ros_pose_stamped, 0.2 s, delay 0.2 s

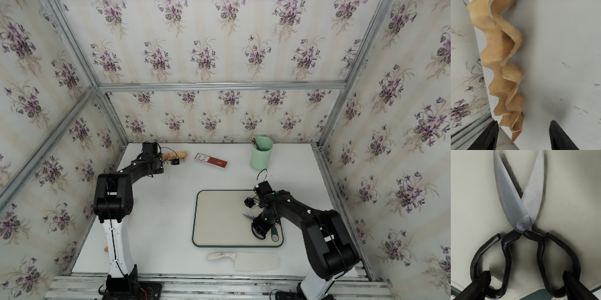R 271 -179 27, 5 7 -100, 75 -66 0, 75. L 571 357 54, 65 16 -74, -73 -12 -67, 52. Camera -108 -53 916, 67 6 -74, 6 -100 -2
right_pose: {position: {x: 0.2712, y: -0.1789, z: 0.0274}, orientation: {x: -0.910, y: -0.412, z: -0.037, w: 0.019}}
right_gripper: {position: 0.0748}
left_pose: {position: {x: 0.5715, y: 0.3569, z: 0.0541}, orientation: {x: -0.717, y: 0.598, z: -0.214, w: 0.288}}
left_gripper: {position: 0.0525}

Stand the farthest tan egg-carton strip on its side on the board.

right_pose: {position: {x: 0.2711, y: -0.1789, z: 0.0274}, orientation: {x: -0.910, y: -0.413, z: -0.037, w: 0.019}}
right_gripper: {position: 0.0738}
left_pose: {position: {x: 0.5869, y: 0.3551, z: 0.0695}, orientation: {x: -0.704, y: 0.597, z: -0.244, w: 0.298}}
left_gripper: {position: 0.0533}
